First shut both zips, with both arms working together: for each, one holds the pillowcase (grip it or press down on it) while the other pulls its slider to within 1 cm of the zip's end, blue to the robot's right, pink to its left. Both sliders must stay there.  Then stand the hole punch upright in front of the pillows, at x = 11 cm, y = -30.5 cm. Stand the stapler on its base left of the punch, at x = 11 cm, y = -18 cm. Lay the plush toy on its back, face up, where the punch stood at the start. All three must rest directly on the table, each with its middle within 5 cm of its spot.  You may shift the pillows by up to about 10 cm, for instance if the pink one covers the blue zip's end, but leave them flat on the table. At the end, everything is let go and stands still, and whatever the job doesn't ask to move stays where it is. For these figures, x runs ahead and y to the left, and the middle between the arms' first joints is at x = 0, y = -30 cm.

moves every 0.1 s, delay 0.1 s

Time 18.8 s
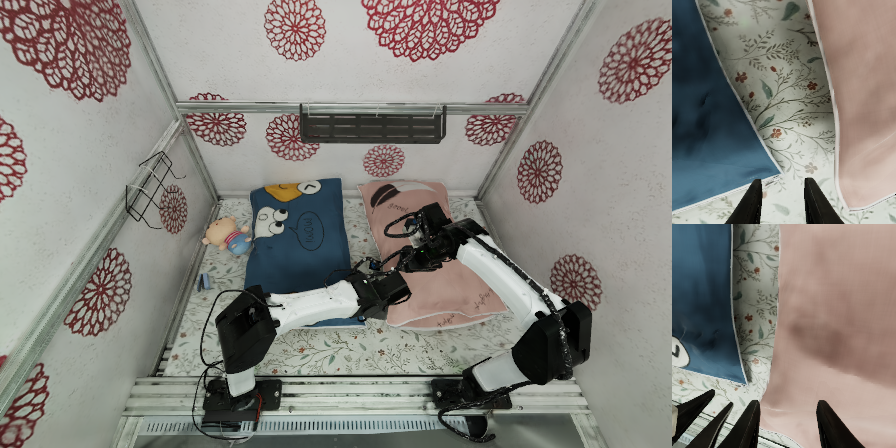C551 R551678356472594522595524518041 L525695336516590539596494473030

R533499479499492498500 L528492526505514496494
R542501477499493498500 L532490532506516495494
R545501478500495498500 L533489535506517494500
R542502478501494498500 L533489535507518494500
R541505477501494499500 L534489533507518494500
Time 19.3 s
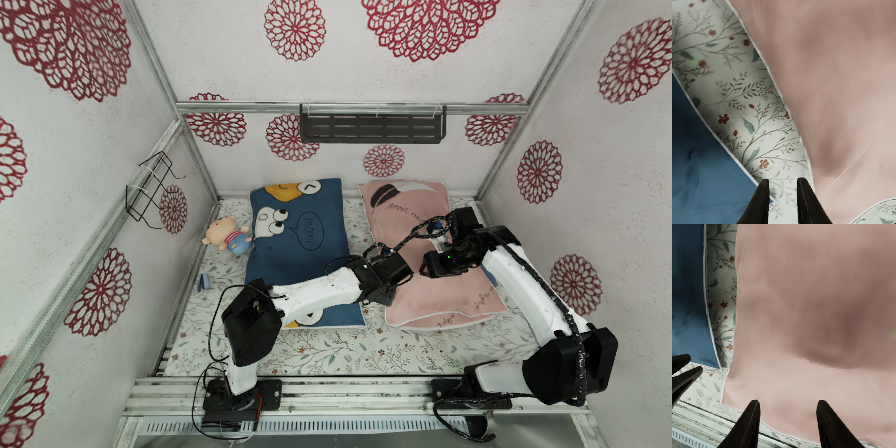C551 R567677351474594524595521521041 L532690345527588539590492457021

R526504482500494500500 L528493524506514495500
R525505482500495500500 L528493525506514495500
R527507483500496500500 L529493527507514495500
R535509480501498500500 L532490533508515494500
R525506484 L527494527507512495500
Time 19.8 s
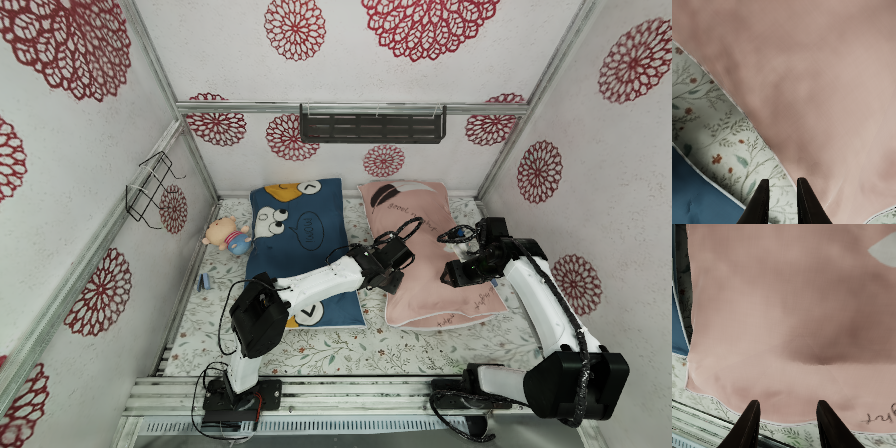C551 R582680347476593526596519521041 L539686352537584538580492441021

R522507484502497500500 L526494526507512495500
R524509485502497500500 L528494527507514495500
R533512483502500500500 L531492532509515493500
R523507489 L526494527507512494500
R521508490504498500500 L525495526508512494500
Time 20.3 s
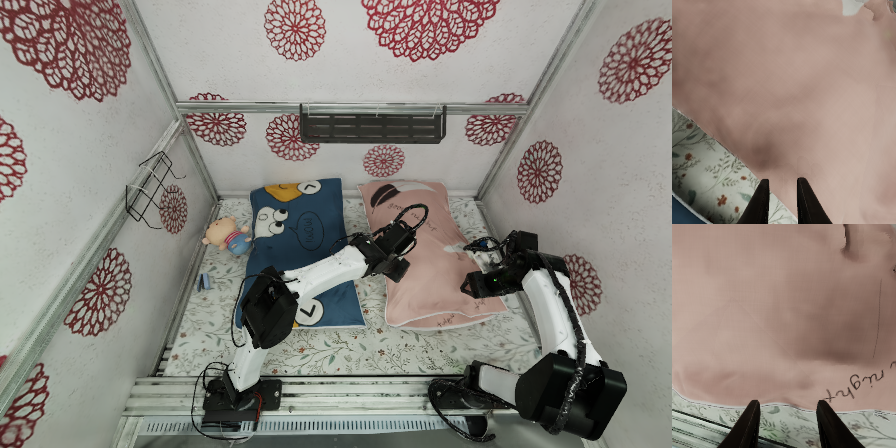C551 R596684342479593529597516516041 L546683360546581538570494429021

R523510490505498500500 L528494527509514494500
R531515487505500500500 L532493531510515493500
R521509491504499500500 L526496527508512494500
R519510493504497499500 L526496527509512494500
R523512493505497499500 L527495528510514494500
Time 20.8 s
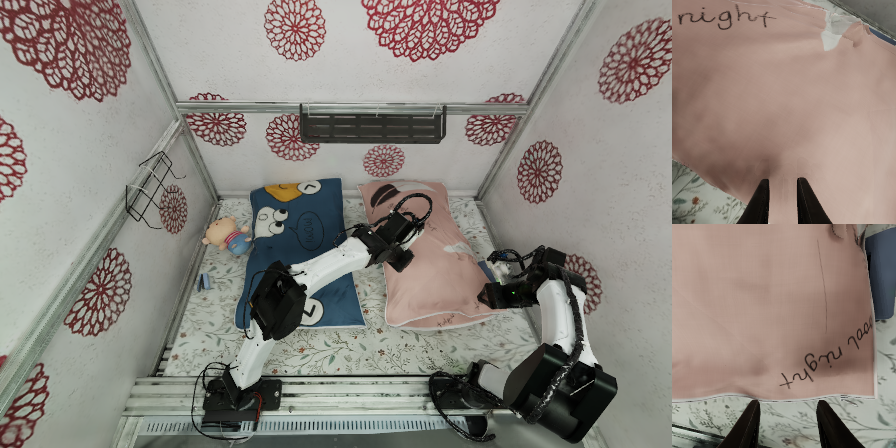C551 R608690338483593534598513513041 L552681368554576536558498418021

R527515491504499499500 L530493531511515493500
R530517490504499499500 L533493536513518492500
R529517492505498499500 L535493539514521492500
R526515493505498499500 L532502535513519493500
R520512495505497499500 L527512528511516494500
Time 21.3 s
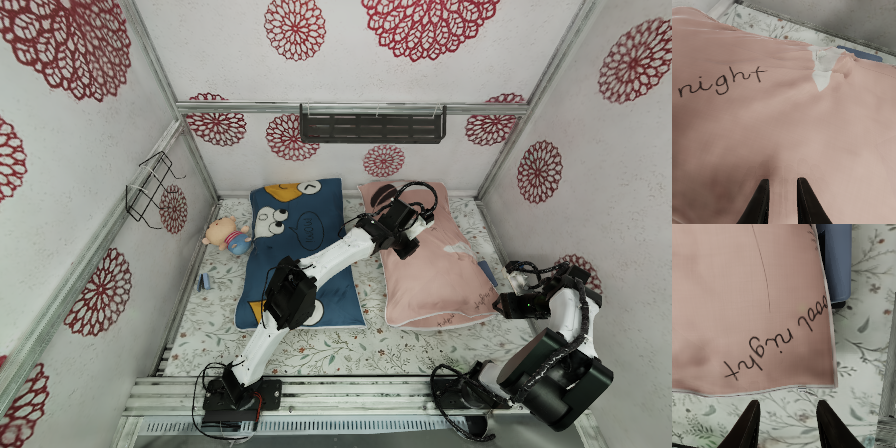C551 R621696334488592538599509508041 L561677378564568534543505410021

R509506499504495500500 L517525515507511496500
R501503500503496501500 L514527509505508496500
R495501501502496503500 L510526507504505495500
R493501500501497504500 L507526506503503496500
R493501499501498504500 L505523506503502495500
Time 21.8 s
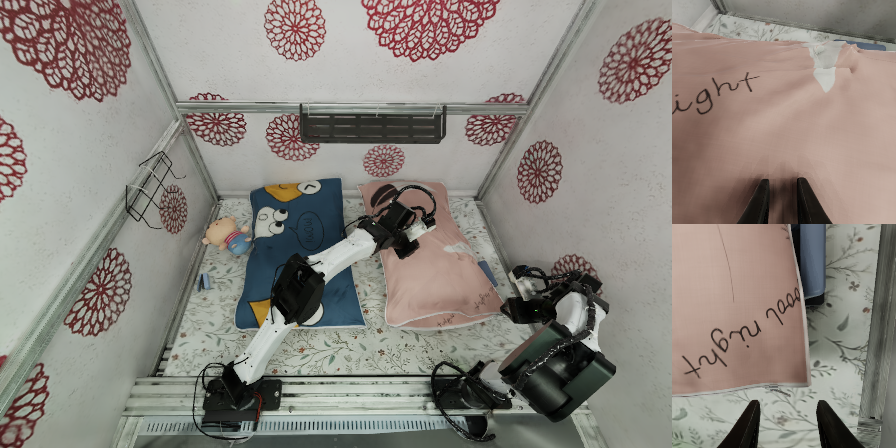C551 R626698333491591540599505511041 L564686381569566530532509406021

R493501499501499504500 L503526505502501496500
R494500498500499504500 L503526505
R495500498500499503500 L502531504
R496500498 L501535504
R497500498 L500538503
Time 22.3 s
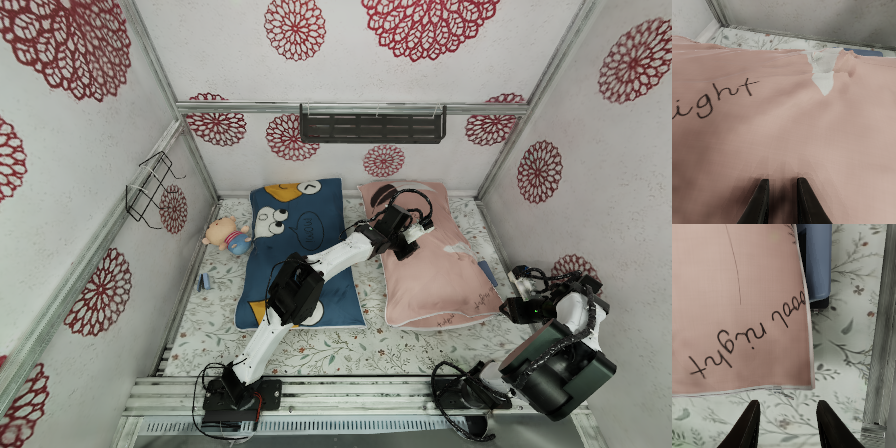C551 R625698333488590542599507512041 L564686381572561532532511406021

R498500499 L499540503498500502500
L498543502498499503500
L497545502497499504500
L497548501496499505500
L496551501496499506500
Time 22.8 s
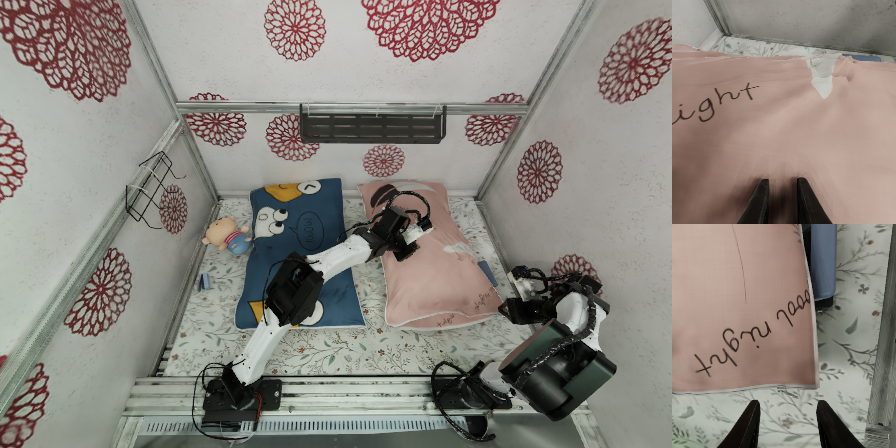C551 R625698333487590541599508513041 L564686381575557533532512406021

L496552500495499506500
L495551500495499507500
L494551500494499507500
L494552500494499508500
L494552500494499508500
